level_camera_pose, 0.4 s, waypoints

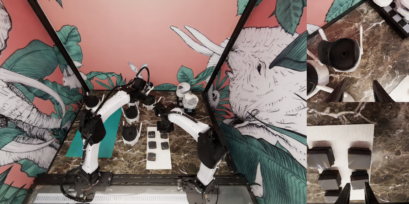R 79 702 322, 0 100 -1, 100 0 -2, 23. L -36 624 538, 39 80 46, 77 -1 -64, 46. Camera 795, 1 77 64, 100 -1 0
R520675330500600499600500498023 L491656385539580546577499436046

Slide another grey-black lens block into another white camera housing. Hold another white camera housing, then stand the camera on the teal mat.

R520675330500600499600500498024 L494657388539578549578499438046
